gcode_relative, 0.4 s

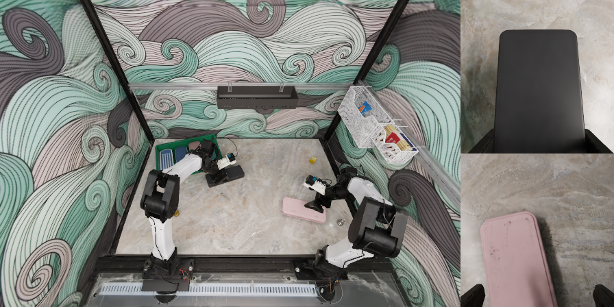R 281 -314 99, 26 54 -80, 89 -45 -2, 94. L 401 86 100, 17 -55 -82, -93 -37 5, 69. Camera -128 50 895, 65 1 -76, 1 -100 -1

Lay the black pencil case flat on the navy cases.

T1 G91 G1 X-7.9 Y0.9 Z-23.5 A0.0 B0.7 C7.3 S93.7
T2 G91 G1 X18.7 Y32.6 Z2.4 A-0.1 B-0.5 C10.1 S28.7
